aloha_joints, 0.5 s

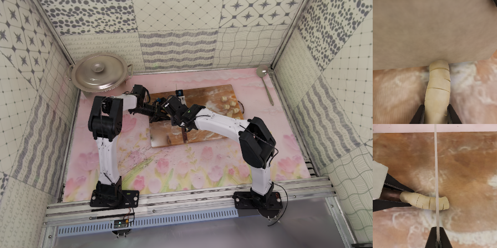R joints 53 111 88 -35 28 35, 352 31 120, 64 8 -77, 16 -99 2, 3. L joints -9 126 79 -29 59 74, 398 97 35, 0 -88 -48, -100 0 0, 23. Camera -185 20 944, 51 -1 -86, 1 -100 2
[-0.149, 2.196, 1.376, -0.508, 1.038, 1.288, 0.26, 0.917, 1.943, 1.535, -0.618, 0.485, 0.614, 0.03]

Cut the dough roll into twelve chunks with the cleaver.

[-0.149, 2.196, 1.376, -0.508, 1.038, 1.288, 0.25, 0.916, 1.952, 1.504, -0.590, 0.479, 0.612, 0.00]
